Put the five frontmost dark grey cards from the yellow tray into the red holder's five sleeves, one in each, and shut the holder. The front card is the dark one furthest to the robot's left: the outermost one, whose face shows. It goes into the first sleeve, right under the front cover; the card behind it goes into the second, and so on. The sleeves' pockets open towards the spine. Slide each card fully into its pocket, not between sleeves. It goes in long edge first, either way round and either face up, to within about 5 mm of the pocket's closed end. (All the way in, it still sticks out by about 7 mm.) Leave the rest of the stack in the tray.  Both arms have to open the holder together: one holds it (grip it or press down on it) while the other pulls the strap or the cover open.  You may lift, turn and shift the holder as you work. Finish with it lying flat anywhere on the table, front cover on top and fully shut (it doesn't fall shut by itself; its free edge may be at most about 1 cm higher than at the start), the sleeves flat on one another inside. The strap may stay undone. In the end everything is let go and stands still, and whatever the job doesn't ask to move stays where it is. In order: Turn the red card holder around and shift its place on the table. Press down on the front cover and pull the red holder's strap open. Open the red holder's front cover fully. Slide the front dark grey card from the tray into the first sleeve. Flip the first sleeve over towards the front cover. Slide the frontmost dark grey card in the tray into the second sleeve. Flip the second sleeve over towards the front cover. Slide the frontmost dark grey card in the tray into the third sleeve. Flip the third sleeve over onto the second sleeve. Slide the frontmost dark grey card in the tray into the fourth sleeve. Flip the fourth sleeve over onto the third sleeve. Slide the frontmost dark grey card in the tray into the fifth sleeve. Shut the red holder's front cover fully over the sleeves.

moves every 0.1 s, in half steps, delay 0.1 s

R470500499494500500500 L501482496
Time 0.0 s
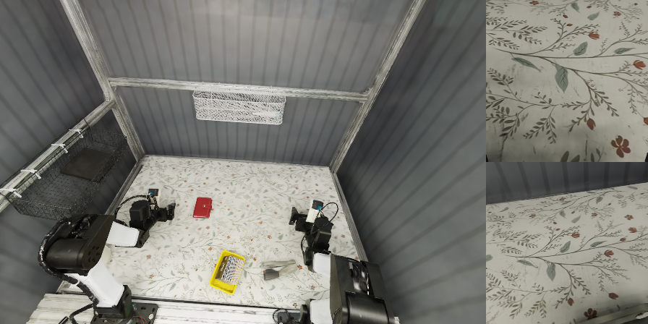C546 R569686361504531595599511492095 L411699378508548587600498492096

R440500500489498500500 L504466491
R416496501486498499500 L506446490
R445486502492502499500 L505448493
R455482506492508499500 L505456493
R450482506489510500500 L504464491
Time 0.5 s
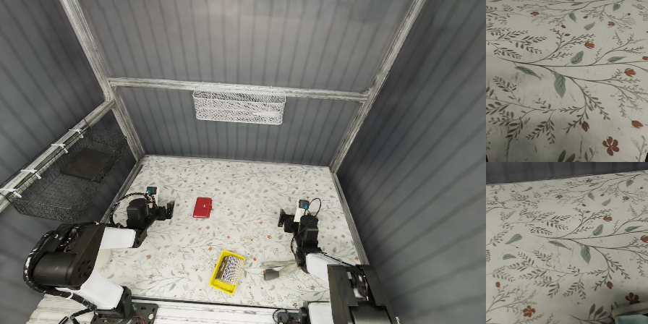C546 R557689360500539592600509496095 L412693376509548587600498491096

R426480507489508500500 L504454489
R452478507494508500500 L503454497
R458482503492510499500 L503456499501508503490
R452486502489510500500 L503464499496516505490
R425480505489508500500 L506458496493526506494
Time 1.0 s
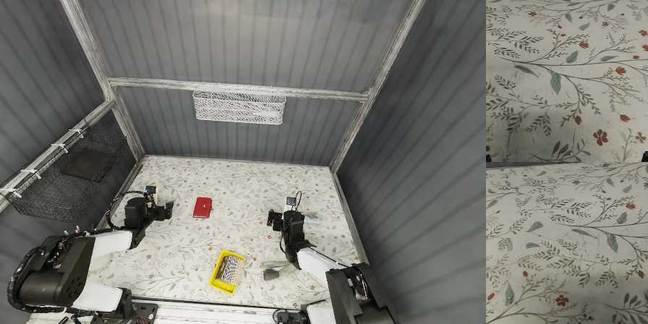C546 R544689360500547588600507496095 L413689373510551586599498490089

R448482505493508502500 L505460498498522506500
R454494503487510499500 L509466495497526507490
R451502500484510498500 L513474490494530509490
R426498501482508497500 L511470489494534509495
R446494500488508497500 L510466495500528506500
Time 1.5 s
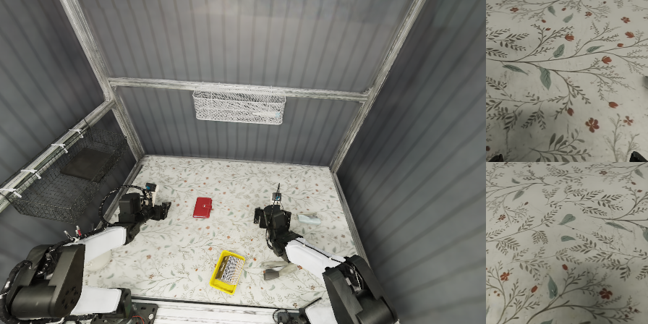C546 R529687360499553584600506497095 L413687372519557580597499477077

R453498499488510497500 L513466494498530506490
R449500497486510497500 L514468491495532507490
R427496499484506498500 L511462489495536507495
R446494500488506497500 L510466491500528506500
R451496498488508497500 L511470487498530506490
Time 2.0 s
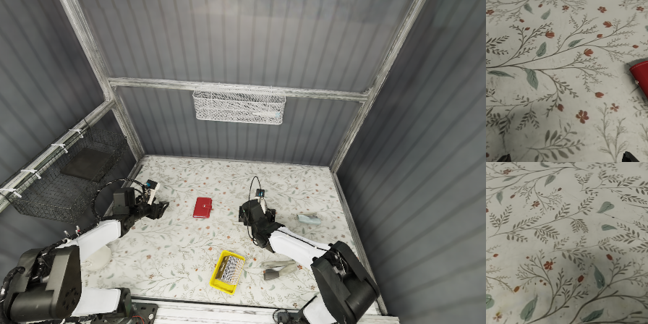C546 R514686361498561580600506498095 L414684371529561574593501463068

R448500495484508496500 L515472484495532507490
R426498497483506495500 L512464485495536507494
R448496495489506496500 L511470489498528506500
R454500492487508495495 L511480483494530504490
R452502492486508492495 L513486479490532505490
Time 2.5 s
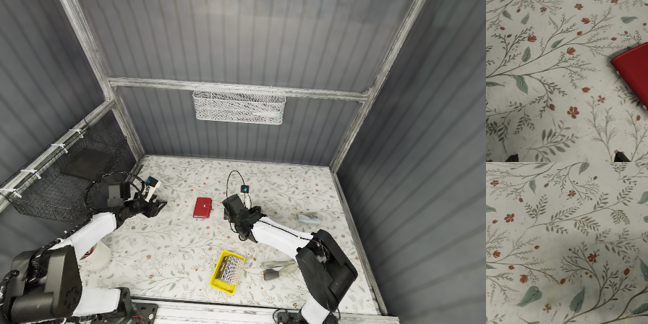C546 R501686361498567574600506498094 L416680369537565566586503449056

R428498497483506493500 L512480481490536505495
R449498493487504495500 L510482485494528504500
R452502490486506492500 L513484479492530503490
R451504489484506492500 L512486475490532503490
R426502492481504493500 L511480478488536504495
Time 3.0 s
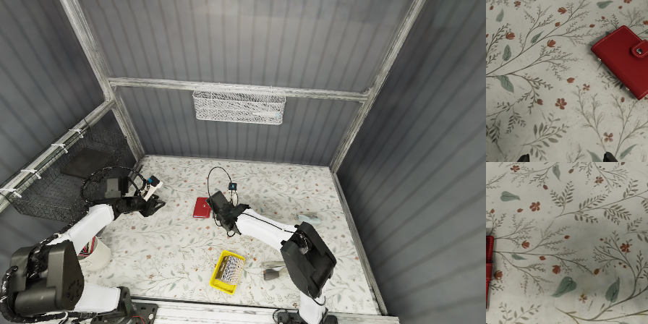C546 R488685361499573568600505497091 L417678367544570556577503436043

R451504487486502492500 L510482480491528501500
R455506482484504492500 L513490479494520500500
R451506483480502490500 L511496478495512496500
R432504488481502493500 L508494486498508495500
R447508481483500493500 L508490490500506496500
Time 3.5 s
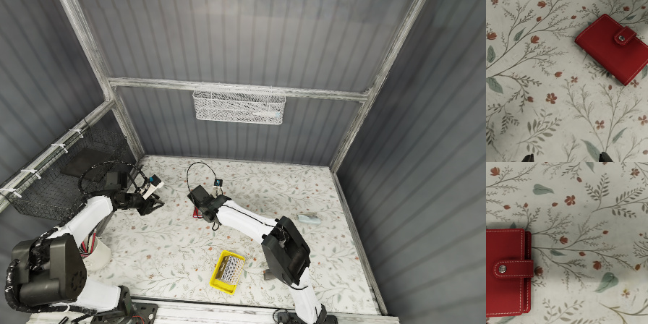C546 R473684363499577563600504496091 L417677365548574548569503428040

R465514473482500491500 L506490491500506496500
R475512477482502491500 L504490495
R470506484484502492500 L503490499
R473508481486500492500 L501490503
R481512477486500492500 L501494503
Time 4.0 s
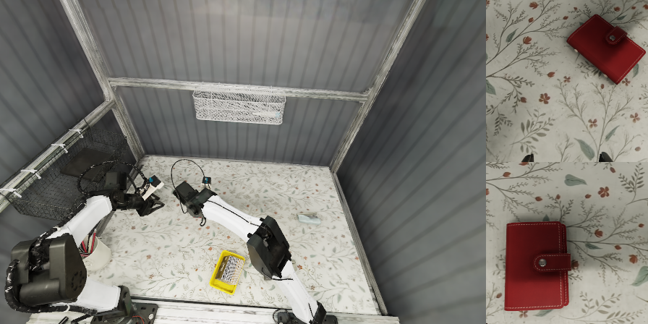C546 R463684363499581558600504496091 L418676364550573546567501426040

R488512476487500490500
R488510480490500494500
R490510481490500492500
R490510481490500492500
R487508484491500494500
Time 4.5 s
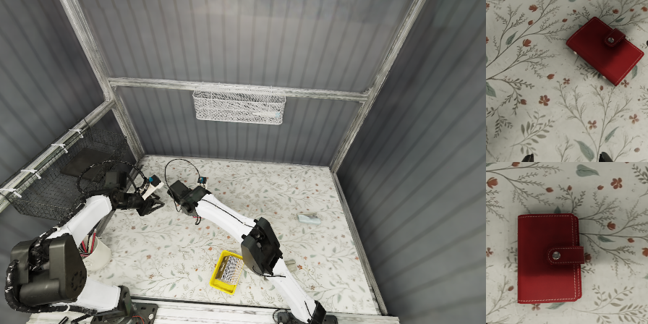C546 R459684362500584555600503497091 L418676364551573546567501425040

R495510481492500493500
R501510481492500493500
R505508483494500493500
R504508484494500493500
R503508486496500494500
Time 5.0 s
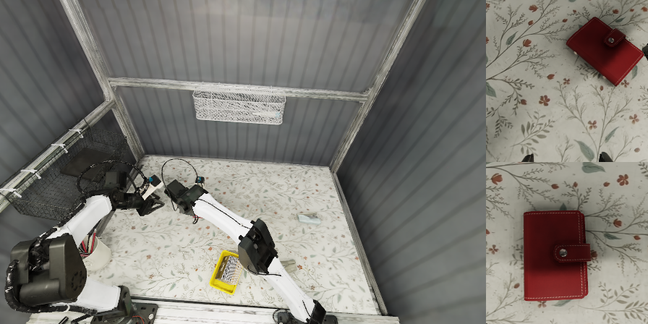C546 R457684361500585553600502497091 L418676364551573546567501425040

R503508486496500494500
R503508488
R501504492
hold
hold
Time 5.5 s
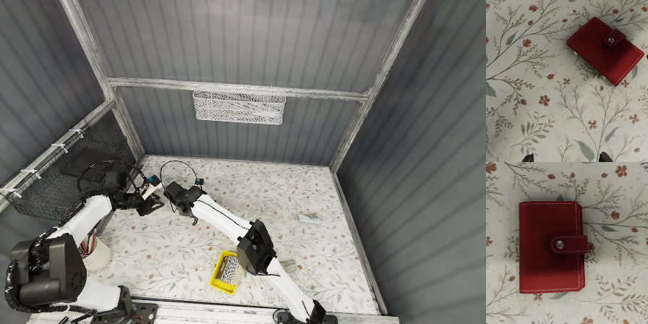C546 R457686359502586552600499497091 L418676364551573546567501425040

hold
hold
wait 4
R494520510496500500500
R490536515493498502500
R491550518489498500500
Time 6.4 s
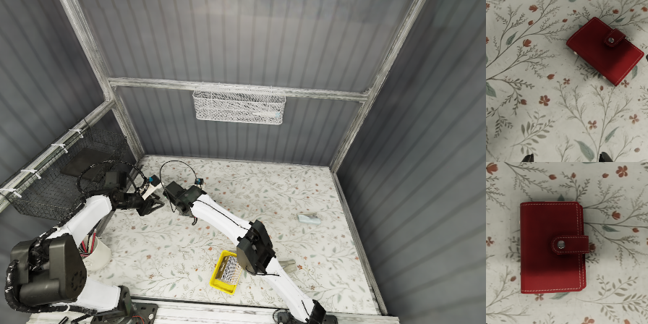C546 R456686360502586552600500497091 L418676364551573546567501425040

R499546508488498497500
R500534511489498500500
R503524510489498500500
R501522509491496501500
R502526507490496498500
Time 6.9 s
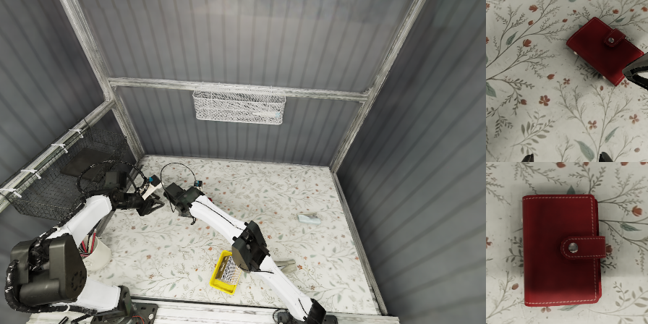C546 R454693362501588548600501497091 L418676364551573546567501425040

R505530504490496498500
R502528505490496498500
R507528505490496498500
R504526506490496498500
R507520503491498496500
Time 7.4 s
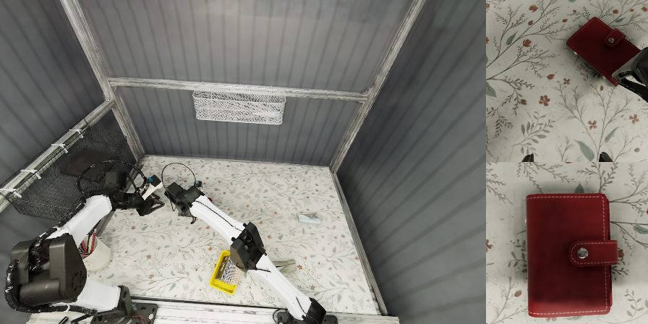C546 R453696363500589545600501498091 L418676364551573546567501425040

R507514503493498497500
R512510498493498495500
R512508498493498495500
R511506500494498498500
R508506501
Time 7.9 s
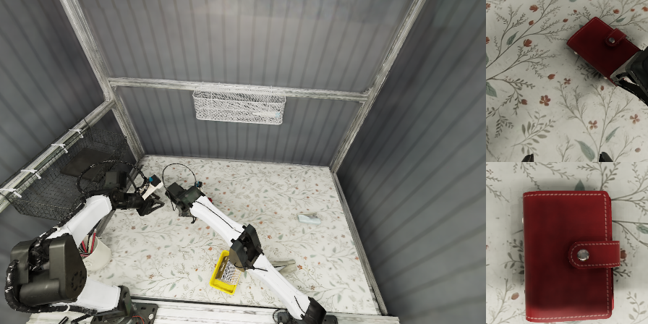C546 R453697363500590544600501498091 L418676364551573546567501425040

R506508500
R504506501
R500504500
hold
hold
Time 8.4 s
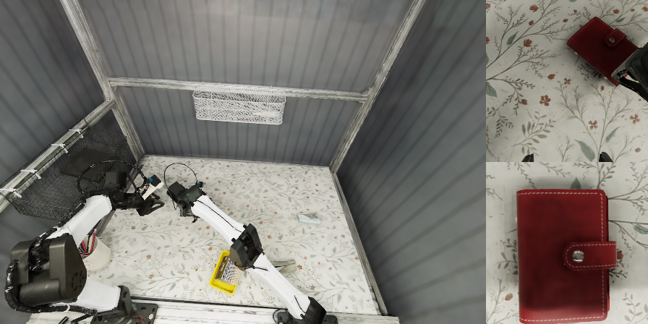C546 R454698363500591542600500498091 L418676364551573546567501425040

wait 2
R500516506
R500530511
R500540515
R501532513
R501524513
R495490517508500507500
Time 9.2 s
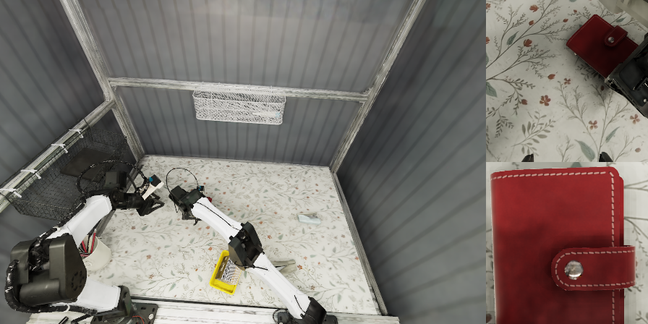C546 R455708364503592540600497499091 L418676364551573546567501425040

R497480518508500507500
R497486518506500507500
R500490517505502504500
R503494514
R501498513
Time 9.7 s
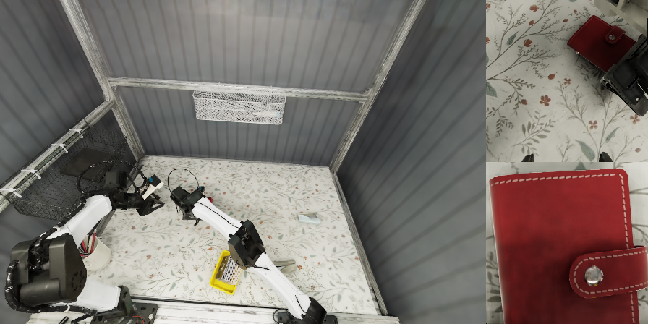C546 R455709365502591541600499499091 L418676364551573546567501425040

R500500511
R497498507
R497500507
R498500506
R498500506
R498498506
R500500504
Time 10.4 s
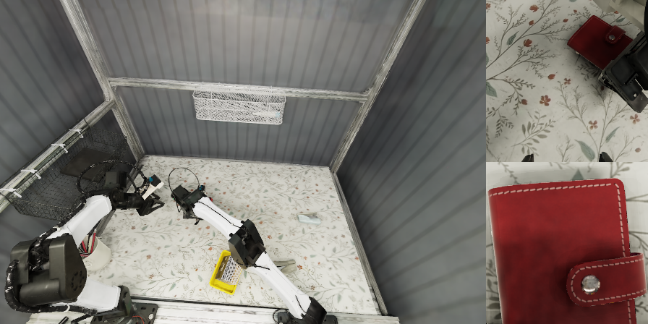C546 R455709366501591542600500498091 L418676364551573546567501425040

hold
hold
R502496501
R504496500
R504496500
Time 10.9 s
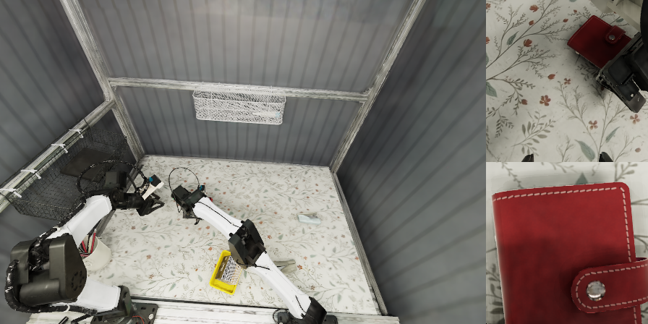C546 R454709367500591542600500498091 L418676364551573546567501425040

R504496500
R504496500500500500495
R504496500500500500495
R505496498499500497492
R505496498499500497492
R505496498499500497492
R497498501502500501492
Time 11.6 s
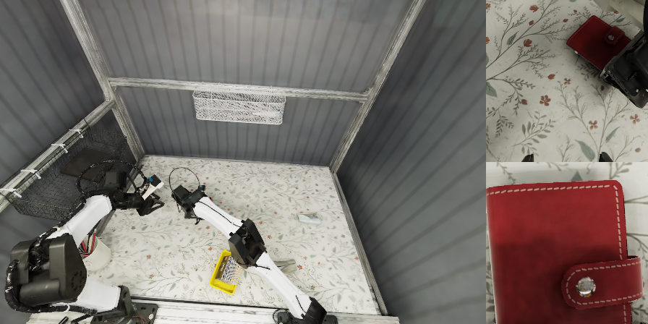C546 R455709367501591542600500498080 L418676364551573546567501425040

R495498502502500501492
R495498502502500501495
R497498503502500501495
R495502502502500501506
R495504502
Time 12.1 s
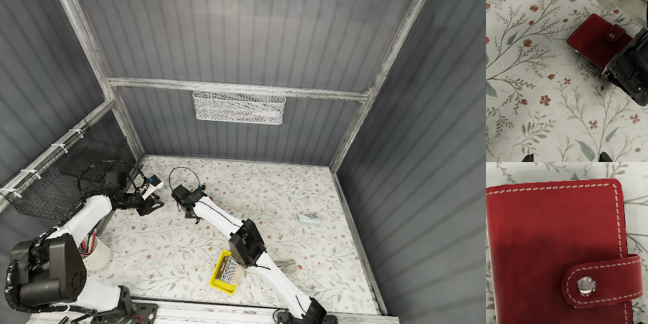C546 R455708367501591542600499498078 L418676364551573546567501425040

R495504502
R497504501
hold
hold
hold
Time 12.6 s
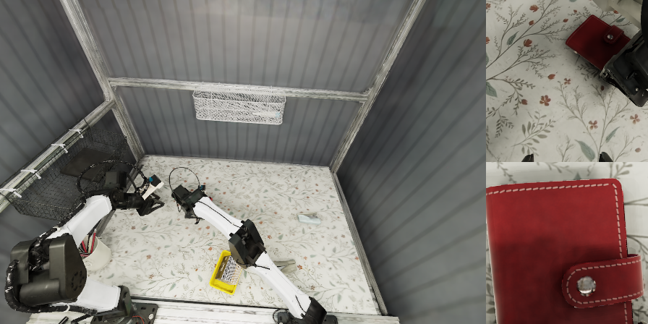C546 R455709367501591542600500498078 L418676364551573546567501425040

R508488501502486501500
R517478500500474500500
R523466496499462502500
R523456501499456504500
R519450501498452506500
R512442503500450511500
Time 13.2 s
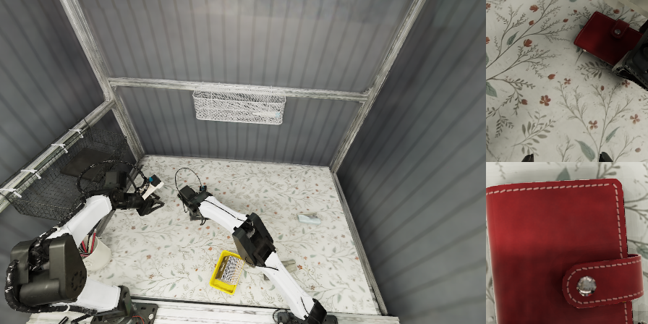C546 R461709366499591541599495514078 L418676364551573546567501425040

R506442500501448513500
R503440499503444514500
R499442502504440517500 L512500498492490493500
R499444502503440519500 L523502496485480488500
R501446503503438519500 L533502494479472483493
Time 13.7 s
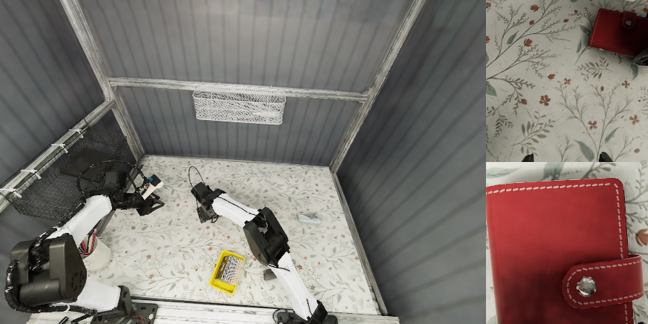C546 R470707365489593535591495541078 L418676364550573547568499427040

R501446503505438519500 L539504489476468480493
R500448500506438517500 L537508487474464479493
R500448496506436517500 L536512486470462478500
R500448496506436517500 L536514486470462478495
R500448494503436519500 L535512488470460478500
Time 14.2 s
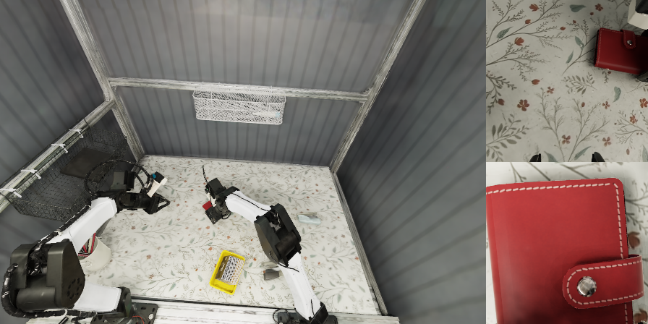C546 R477706365478594527573498568078 L425675364551573546579482442030

R503450493503436519500 L533514487470460478495
R506452490503436519500 L533512487472460478500
R508454484502436516500 L532512489471460480494
R510454480500434515500 L535512488471460480500
R511454477500434515500 L534510490472460478494
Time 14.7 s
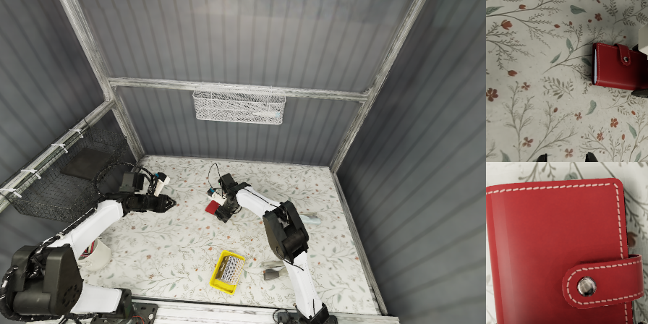C546 R483706367468593517547500588078 L432675363550574545586463465023

R511452477500434517500 L532512489472460478500
R510450480500436517500 L530512488472460478495
R509448482500436517500 L530512488473460481500
R507454481498436516500 L532512489473462481495
R511466477494436515500 L532510489474460479500
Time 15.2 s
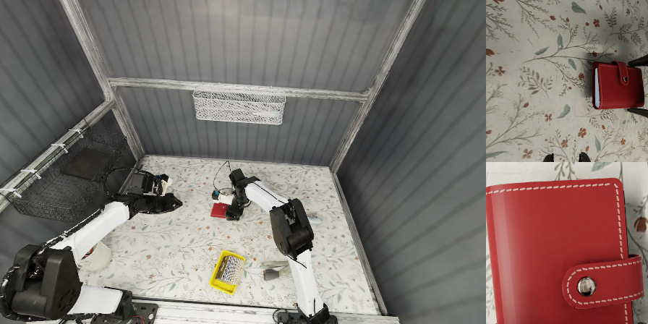C546 R491702367464593505515500599078 L439676362550575543585448491015

R514484469490436513500 L530512490474460479495
R516498465487436510500 L530512490474460479500
R515504461486440509500 L530512490473460481500
R512504464487444512500 L532512491473460481500
R510502463487446512500 L532512491471460480500
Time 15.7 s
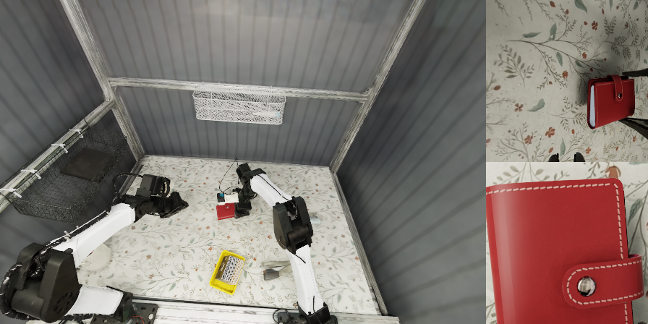C546 R497701368464593494481499598078 L445676361551575543577438517010

R509504465487448512500 L531512493472460478500
R507506466485448511500 L531514493472460478490
R508506464485450511500 L532514495473462481490
R501502464483464510500 L523516496479470487500
R505502461483464510500 L511516500486480492500
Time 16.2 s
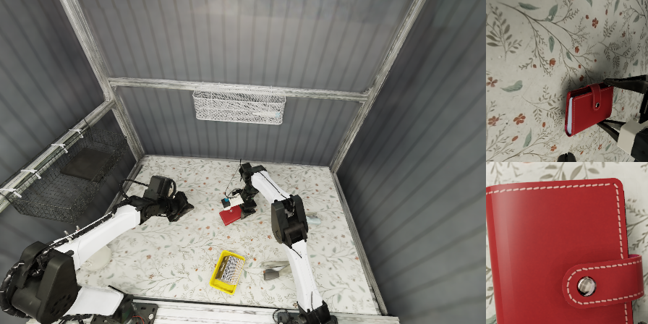C546 R501704369468593483453500588078 L452676359552575542562434542000

R504500463483464510500 L501514503493488497500
R501500466483470510500 L501514503496494500500
R501504466481480510500 L502514501
R501506464482490508500 L502514501
R498502467482496508500 L500512500
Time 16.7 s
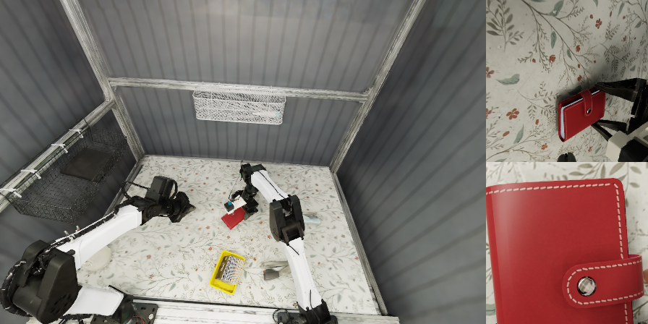C546 R502706368471593477438500578078 L453677359551575542557434549000

R496504471484498509500 L503508499
R495510470482500508500 L501506498
R495512468482500508500 L501506498
R495510470484500509500 L499506497
R494508472484502509500 L499504497
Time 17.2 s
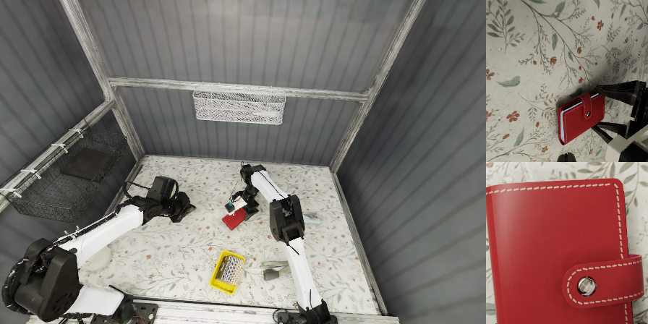C546 R503707368471593476437500577078 L453678359551575542557434549000

R493502474484502509500 L499504497
R491498475486502509500 L499504497
R491496475484502509500 L499504497
R492498476486502508500 L499504497
R494498478487502506500
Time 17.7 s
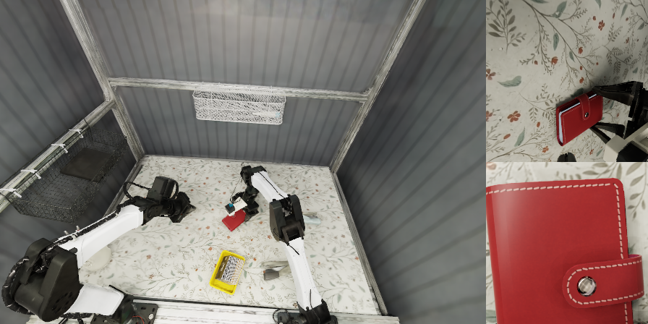C546 R502708367470592474437501577078 L453678359551575542557434549000

R496500483490500503500
R498498488493500502500
R500500494
hold
hold
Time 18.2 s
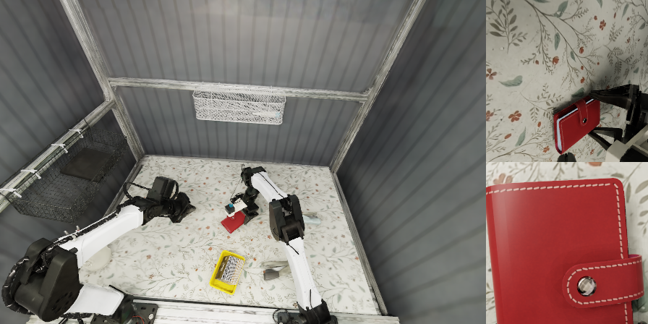C546 R502708364468589469437504578078 L453678359551576542557434549000

R500498504
R500498504
R500498506
R500498506
R500498504
hold
